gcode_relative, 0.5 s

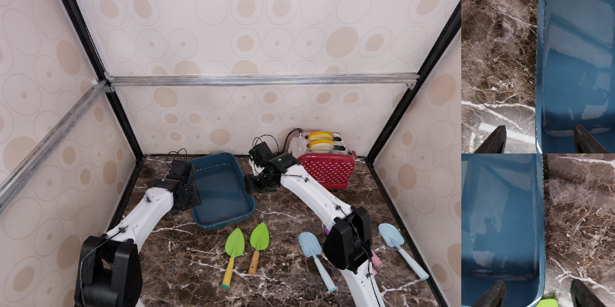R 462 6 131, 32 26 -91, 28 -94 -17, 59. L 398 252 124, 40 -1 -92, 35 -92 16, 60. Camera -50 65 847, 70 4 -72, 3 -100 -2

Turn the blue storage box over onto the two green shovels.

T1 G91 G1 X14.5 Y12.7 Z-56.4 A0.0 B0.0 C0.0 S59.6
T2 G91 G1 X1.0 Y-7.4 Z-58.3 A0.5 B-0.9 C0.0 S59.6
